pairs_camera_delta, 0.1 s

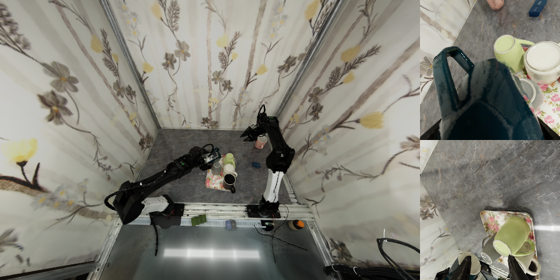R 253 -14 891, -61 39 69, 69 69 22, 39. L -3 122 789, 59 -5 80, 35 92 -19, 80. Camera 877, 2 -65 -76

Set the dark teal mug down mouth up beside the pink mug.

R: position x=-49 y=+3 z=-20 rotation rx=-9.5 ry=-8.2 rz=+11.3 grip=+1 | L: position x=+24 y=-53 z=-21 rotation rx=+14.1 ry=+9.9 rz=+4.8 grip=-40
